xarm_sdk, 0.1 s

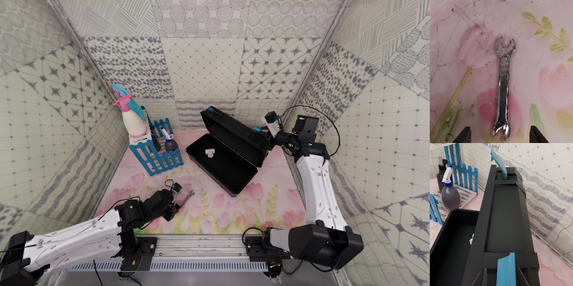R 381 -249 357, 66 67 -34, 74 -65 14, 22. L 161 130 81, 44 -30 -85, -57 -82 0, 49. Camera -47 -60 802, 64 -1 -77, 0 -100 0
right.set_servo_cartesian([380.6, -248.8, 357.1, 157.2, -68.6, 69.9])
right.set_gripper_position(200)
left.set_servo_cartesian([161.0, 129.8, 81.4, -179.7, -32.3, -35.2])
left.set_gripper_position(446)

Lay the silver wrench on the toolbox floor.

right.set_servo_cartesian([380.3, -248.7, 357.2, 157.1, -68.6, 69.9])
right.set_gripper_position(189)
left.set_servo_cartesian([157.9, 129.7, 85.2, -180.0, -32.8, -35.6])
left.set_gripper_position(436)
